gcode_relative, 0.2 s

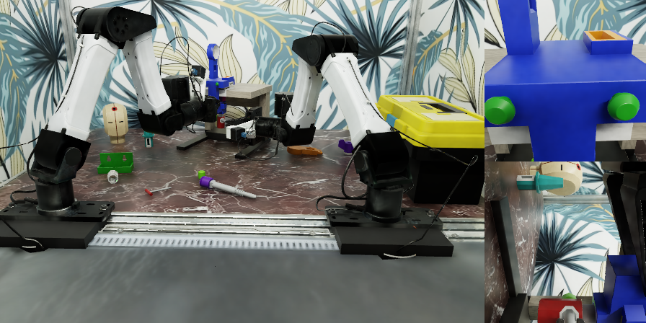R 457 7 90, 41 91 -1, 0 1 100, 8. L 458 56 148, 92 -39 2, -39 -92 0, 26. Camera -658 -73 354, 95 4 -32, 4 -100 0

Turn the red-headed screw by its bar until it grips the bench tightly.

T1 G91 G1 X3.4 Y-1.2 Z0.1 A-0.3 B0.0 C2.1 S4.3
T2 G91 G1 X-0.5 Y-0.4 Z0.0 A0.0 B0.0 C0.0 S0.0
